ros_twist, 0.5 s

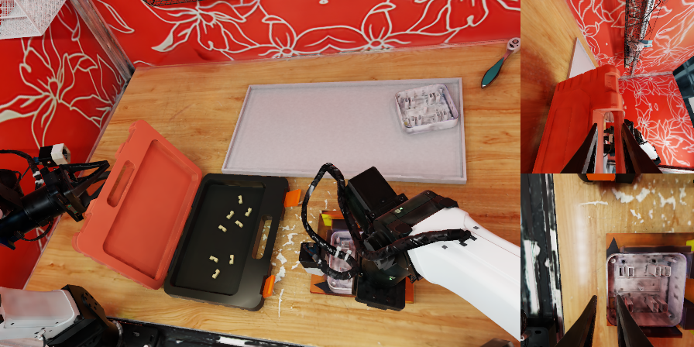R 135 -142 54, -1 33 -94, 100 -1 -1, 27. L 250 309 195, 70 -70 -13, -1 -19 98, 32. Camera -92 -191 705, 53 32 -79, 19 -95 -26

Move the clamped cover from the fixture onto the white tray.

right_twist: {linear: {x: 0.000, y: 0.029, z: -0.005}, angular: {x: 0.67, y: -0.03, z: 0.09}}
right_gripper: {position: 0.028}
left_twist: {linear: {x: 0.000, y: 0.000, z: 0.000}, angular: {x: 0.00, y: 0.00, z: 0.00}}
left_gripper: {position: 0.032}
